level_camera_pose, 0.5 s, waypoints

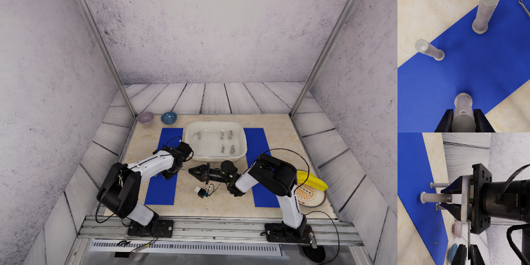R -63 740 391, -98 3 21, -2 -100 2, 3. L -191 791 420, -37 89 27, 64 3 77, 19. Camera 862, -3 76 65, 100 4 0
R484685348402503521498400502003 L452698355463589527564503577019

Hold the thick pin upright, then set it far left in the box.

R484685348402503522498400502000 L453695354481587545592501538006
